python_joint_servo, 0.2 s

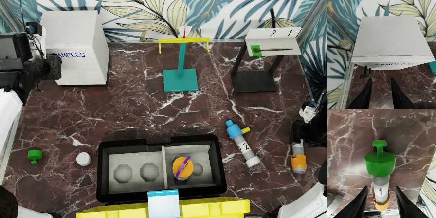R joints -29 106 73 -61 2 -17, 272 -464 39, -9 1 -100, -21 -98 1, 57. L joints 4 92 82 -29 3 2, 468 326 235, 76 -1 -65, -1 -100 0, 39. Camera -3 -2 843, 45 0 -89, -1 -100 0
right.servo_j([-0.510, 1.859, 1.270, -1.056, 0.039, -0.302])
right.gripper.move(0.057)
left.servo_j([0.063, 1.606, 1.425, -0.510, 0.048, 0.033])
left.gripper.move(0.039)

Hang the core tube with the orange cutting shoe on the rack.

right.servo_j([-0.502, 1.899, 1.297, -1.061, 0.039, -0.303])
right.gripper.move(0.056)
left.gripper.move(0.040)
